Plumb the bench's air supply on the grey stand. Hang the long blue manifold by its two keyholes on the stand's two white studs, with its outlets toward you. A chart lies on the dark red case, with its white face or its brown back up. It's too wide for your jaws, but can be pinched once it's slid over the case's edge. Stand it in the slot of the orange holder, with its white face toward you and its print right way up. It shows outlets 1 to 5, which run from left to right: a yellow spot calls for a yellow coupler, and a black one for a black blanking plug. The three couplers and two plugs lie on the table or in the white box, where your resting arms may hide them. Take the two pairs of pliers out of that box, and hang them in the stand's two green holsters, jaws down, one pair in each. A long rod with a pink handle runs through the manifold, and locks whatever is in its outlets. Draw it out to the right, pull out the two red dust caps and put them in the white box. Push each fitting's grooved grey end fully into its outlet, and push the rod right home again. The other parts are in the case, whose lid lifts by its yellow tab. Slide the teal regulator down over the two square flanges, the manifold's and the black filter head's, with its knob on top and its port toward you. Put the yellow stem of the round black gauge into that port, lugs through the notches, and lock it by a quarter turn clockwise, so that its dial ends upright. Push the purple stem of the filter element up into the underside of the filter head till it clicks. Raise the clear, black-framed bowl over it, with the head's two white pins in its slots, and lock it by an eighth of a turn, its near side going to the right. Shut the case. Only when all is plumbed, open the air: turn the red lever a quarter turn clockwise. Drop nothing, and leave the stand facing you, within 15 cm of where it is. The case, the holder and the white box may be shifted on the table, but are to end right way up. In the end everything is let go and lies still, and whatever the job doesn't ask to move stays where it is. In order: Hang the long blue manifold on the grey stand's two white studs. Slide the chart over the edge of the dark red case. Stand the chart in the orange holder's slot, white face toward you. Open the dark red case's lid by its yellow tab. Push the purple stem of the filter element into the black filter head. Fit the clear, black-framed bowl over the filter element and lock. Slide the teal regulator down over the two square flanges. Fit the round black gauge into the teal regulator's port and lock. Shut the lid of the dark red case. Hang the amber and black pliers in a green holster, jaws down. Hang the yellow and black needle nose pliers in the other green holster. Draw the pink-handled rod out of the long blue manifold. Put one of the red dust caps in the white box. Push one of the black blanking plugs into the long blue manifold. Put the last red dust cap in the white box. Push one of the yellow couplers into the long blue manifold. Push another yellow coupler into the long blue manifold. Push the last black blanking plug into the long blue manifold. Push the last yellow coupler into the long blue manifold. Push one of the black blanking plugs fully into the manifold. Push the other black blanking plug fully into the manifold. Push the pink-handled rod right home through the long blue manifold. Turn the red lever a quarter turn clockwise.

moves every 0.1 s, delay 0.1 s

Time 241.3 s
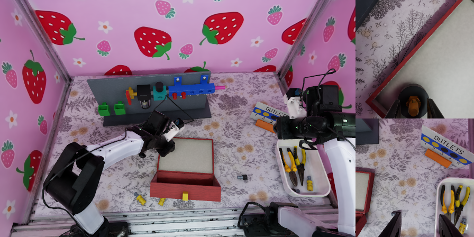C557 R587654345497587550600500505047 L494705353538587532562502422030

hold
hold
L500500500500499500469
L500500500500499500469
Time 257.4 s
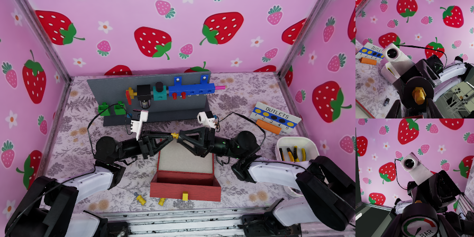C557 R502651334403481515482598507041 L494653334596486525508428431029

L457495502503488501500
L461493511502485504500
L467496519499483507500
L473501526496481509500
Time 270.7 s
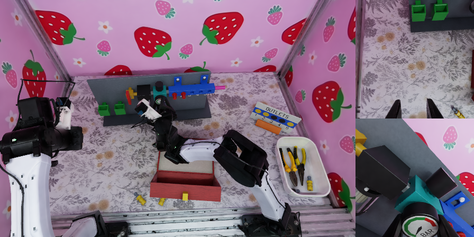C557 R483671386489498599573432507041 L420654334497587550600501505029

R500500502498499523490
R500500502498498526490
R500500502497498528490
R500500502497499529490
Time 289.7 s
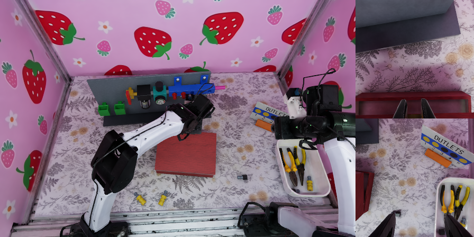C557 R587654344497587550600500506062 L512693369504589546600499492016

L501527505496499501500
L501526505496499501500
L501526505496499501500
L501526505496499501500
L500526504496499501500
L500525504496499501500
L501525504496499501500
L500525504496499501500
L500524503497499501500
L500519501497499501500
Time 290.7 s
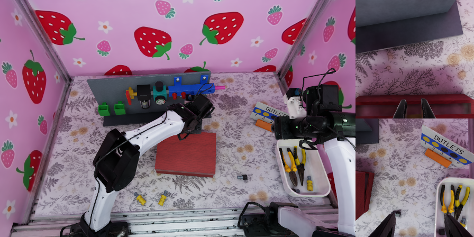C557 R587654344497587550600500506062 L512696371504589545600499492016

L500513498
L500511497
L500511497
L500511497
L500510497
L500510496
L500509496
L500509496
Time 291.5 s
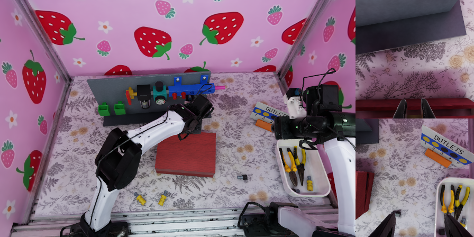C557 R587654344497587550600500506062 L512697371504589545600500492016

L499509496
L499508496
L499508496
L500508495
L499507495
L499507495
L499506495
L499506495
L499506495
L499506495
L499506495
L499505495
L499505495
L499505495
L499505495
L499503497499499500500
L500500499
L499500499500500500520
L500500499500500500520
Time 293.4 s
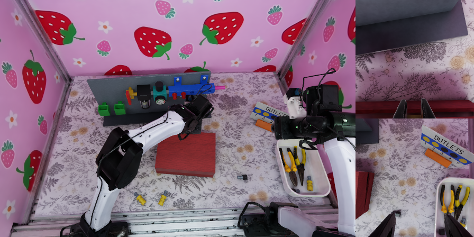C557 R587654344497587550600500506062 L512699371503590544600500493023

L501498499500500500512
L503492503
L504491503502501498500
L504491503502501498500
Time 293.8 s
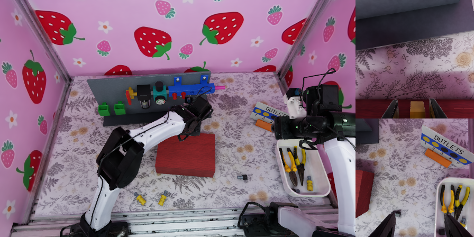C557 R587654344497587550600500506062 L511701371502591542600501493035

L504491503502501498500
L504491503502501498500
L504492503
L504492503
L504492503
L504492503
L503493503503500498500
L503494503
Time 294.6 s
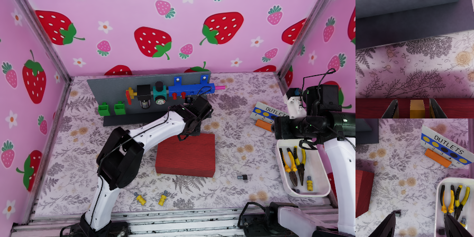C557 R587654344497587550600500506062 L511701370502591541600501493035

L502494503
L502494504
L502494504
L502494503
L502495503
L500495502
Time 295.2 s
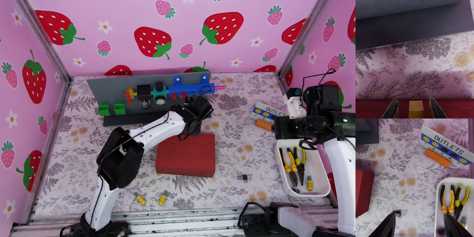C557 R587654344497587550600500506062 L511700371503591542600500493035

L499496502
L499497501
hold
L498501499
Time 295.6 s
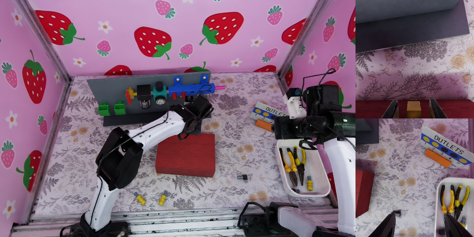C557 R587654344497587550600500506062 L512699371504590544600499493035

L498502499
L498502499
hold
hold
hold
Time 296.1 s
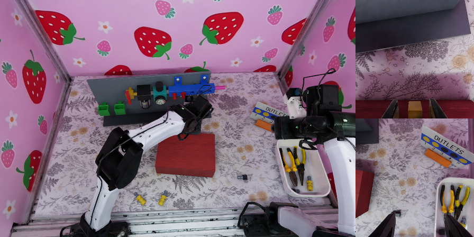C557 R587654344497587550600500506062 L511699371503590544600500493035

R504507497496500500500 L500492495
R509513494492500500500 L500483490
R520530486482501500500 L499474486499501501500
R526544478472500500500 L499469483
R531556470465499500500 L500477487
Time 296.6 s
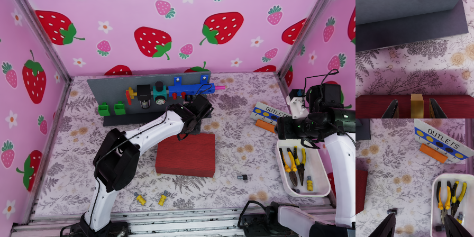C557 R594660344501592540600499501062 L511694369503590544600501492035

R531562465460497501500 L501486493
R532563460461497501494 L500494497
R533560459463497501494 L501498499
R534558459469496501482 L502497500
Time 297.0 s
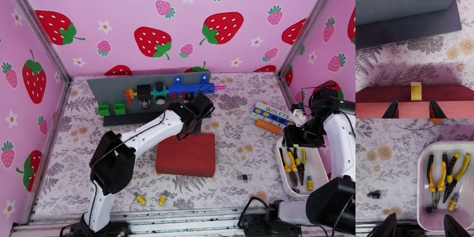C557 R606680337501600503600499498056 L510691367503590543600501491035

R535556462475496501485 L502497500
R526552469483495500488 L502498500
R517547476489495500500 L501502499
R507534485494495500500 L501503499
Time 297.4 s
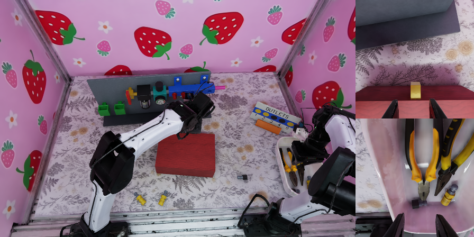C557 R616697327501598483600499498038 L511689367503590544600500492035

R502525490496496500500 L501503500
R500514493497497501500 L501502500
R498508492497498501500 L501503501
R497504491496498502500 L500504500
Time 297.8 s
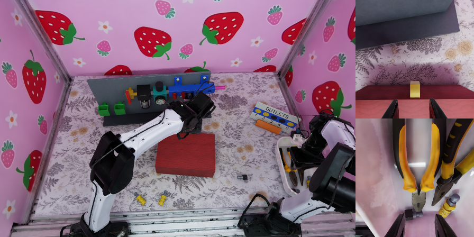C557 R618702328503599484600497501038 L511689367503590544600500492035

R495504489495499503500 L501504500
R494503488495499503500 L500505500
R494503488495499503500 L500505500
R494503489495499503500 L500504500
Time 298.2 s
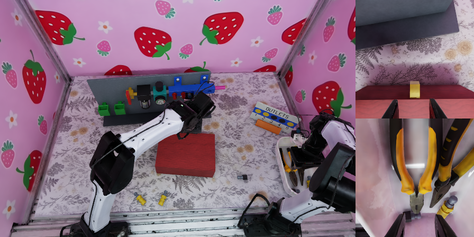C557 R618703328503599484600497501038 L511689367503590544600500492035

R495501491496499503500 L500504500
R496500493496500502500 L500502500
R497500495
R498500497
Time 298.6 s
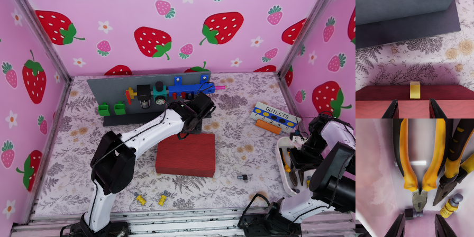C557 R617703325501598480600499502038 L511690367503590543600501492035

hold
hold
hold
hold
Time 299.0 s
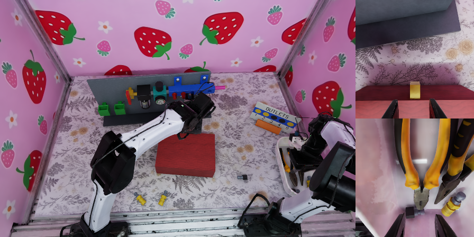C557 R617703325501598479600500502038 L511690367503590543600501492035

R500509499501500500500
R500517497502500501500
R501517498
R503516502503500500500
R505515506505500500500
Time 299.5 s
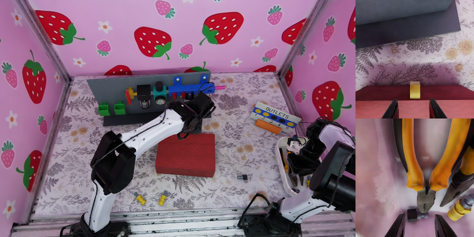C557 R616707322499597477600501501038 L511690367503590543600501492035

R504515505504499500500
R503513505504499500500
R503511506505499500500
R503510506505499500500
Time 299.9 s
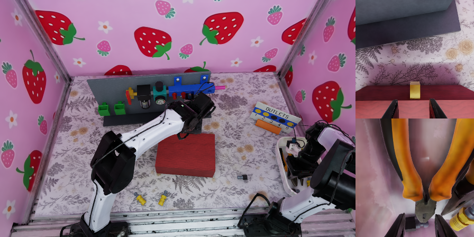C557 R616712321499597477600501502038 L511690367503590543600501492035

R502510506504500500500
R502510506504500500500
R502510506504499500500
R501507506504499500500
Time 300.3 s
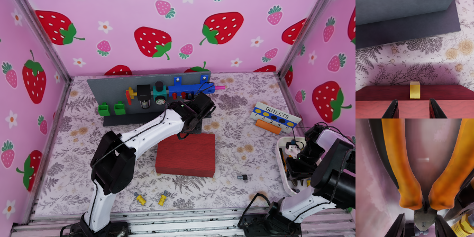C557 R616714320499597477600501501038 L511690367503590543600501492035

R502505507504500500500
R502503507504500500500
R502502506503500500500
R501502506503500500500
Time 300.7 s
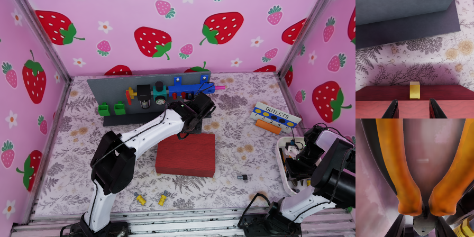C557 R616715321499598478600501502038 L511690367503590543600501492035

R501502506
R501501505
R500501503
hold
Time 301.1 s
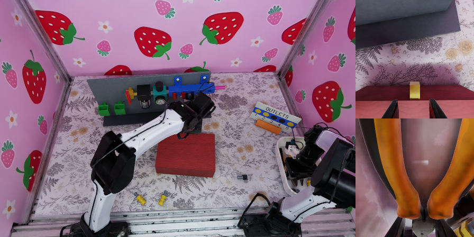C557 R617715322499598480600501502038 L511690367503590543600501492035

hold
hold
hold
R500500500500500500462
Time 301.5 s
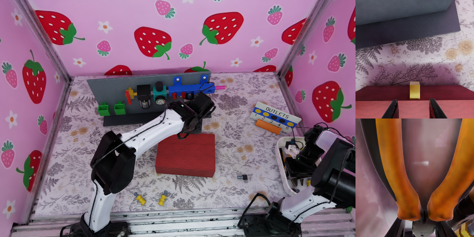C557 R617716322499598481600501502038 L511690367503590543600501492035

R500500500500500500462
R499500500500500500478
R499500500500500500477
R499500500500500500477
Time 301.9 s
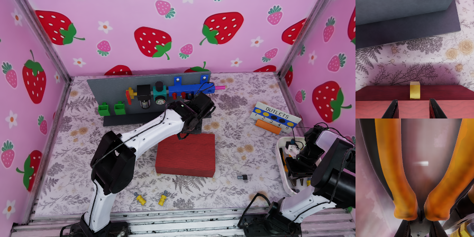C557 R617716322499598481600501502023 L511690367503590543600501492035

R499500500
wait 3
R500495499 L502496500501502497500
R500490499 L504492500501506494500
R500476499 L511479499502514486500
R500463500 L519462498504522477500
R496448503502497501490 L524441498509529470500
